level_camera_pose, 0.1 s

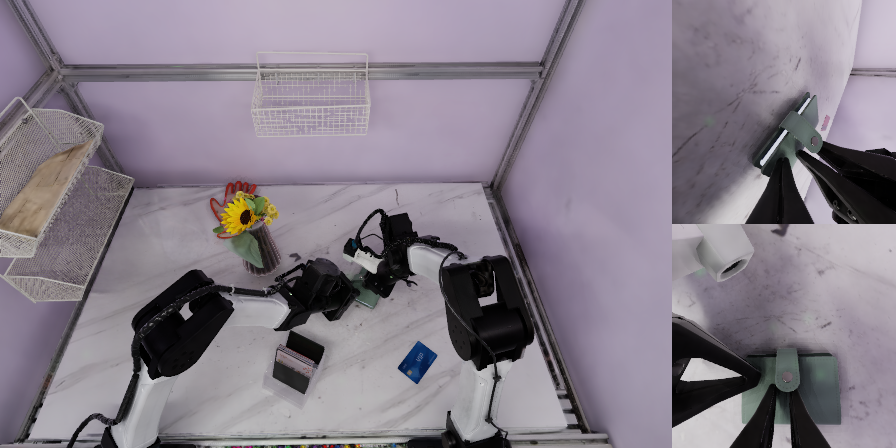R 77 845 497, -43 88 22, 49 2 87, 11. L 44 854 474, 62 63 47, 48 -78 40, 0. Camera 882, 0 78 63, 100 0 0
R519711374457588522549502587011 L511714368562563547548422540000

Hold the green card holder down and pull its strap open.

R518713376458588522549502587010 L511716367561565545549424543000
